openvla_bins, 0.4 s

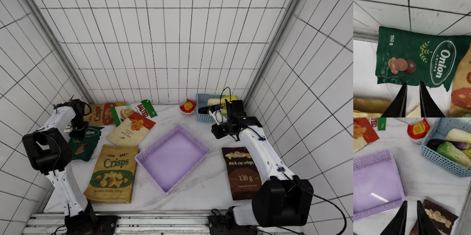R 194 64 740, -24 17 96, 90 -32 28, 21. L -546 113 835, -33 65 69, -14 -75 64, 20. Camera 801, 0 -65 -76

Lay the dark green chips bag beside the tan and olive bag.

128 128 128 128 128 128 58 123 132 135 130 129 127 56
